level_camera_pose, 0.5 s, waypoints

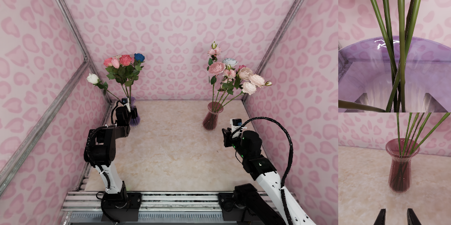R 297 645 409, -16 37 91, 99 0 17, 25. L -283 725 652, -4 27 96, 100 0 4, 71. Camera 885, -1 77 64, 100 2 0
R574661352484537591599500517025 L429681413496527596600500504071

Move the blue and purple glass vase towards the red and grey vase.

R574661352484538591599500517026 L429672414496520598600500504040
